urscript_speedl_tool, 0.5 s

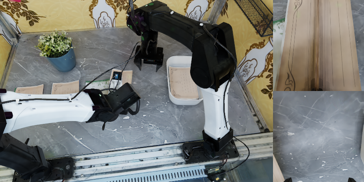R 51 573 457, 4 100 -6, 98 -5 -17, 64. L -78 618 332, 0 77 64, 99 7 -9, 2. Camera 702, 0 86 52, 100 0 0

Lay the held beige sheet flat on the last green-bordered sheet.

speedl(in_tool([0.010, 0.051, -0.010, 0.00, -0.01, 0.01]), a=5) # right
rq_move(79) # right
speedl(in_tool([-0.081, -0.118, 0.057, 0.13, 0.03, -0.16]), a=5) # left
rq_move(255) # left
